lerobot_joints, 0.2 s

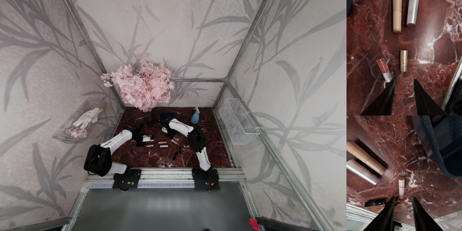R joints 45 120 101 -74 6 -10, 288 -44 83, 3 -13 -99, 82 -56 9, 36. L joints -16 81 51 -53 14 64, 225 195 77, 4 -25 -97, -99 -14 0, 37. Camera -131 -36 899, 64 -2 -77, -1 -100 2
{"right_j1.pos": 45.4, "right_j2.pos": 120.4, "right_j3.pos": 100.5, "right_j4.pos": -74.0, "right_j5.pos": 6.2, "right_j6.pos": -10.2, "right_grip.pos": 39, "left_j1.pos": -16.3, "left_j2.pos": 81.0, "left_j3.pos": 51.0, "left_j4.pos": -53.3, "left_j5.pos": 13.7, "left_j6.pos": 64.3, "left_grip.pos": 40}

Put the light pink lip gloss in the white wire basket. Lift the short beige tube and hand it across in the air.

{"right_j1.pos": 45.3, "right_j2.pos": 121.0, "right_j3.pos": 100.5, "right_j4.pos": -75.1, "right_j5.pos": 6.6, "right_j6.pos": -9.3, "right_grip.pos": 39, "left_j1.pos": -16.3, "left_j2.pos": 81.0, "left_j3.pos": 51.0, "left_j4.pos": -53.3, "left_j5.pos": 13.6, "left_j6.pos": 64.3, "left_grip.pos": 41}
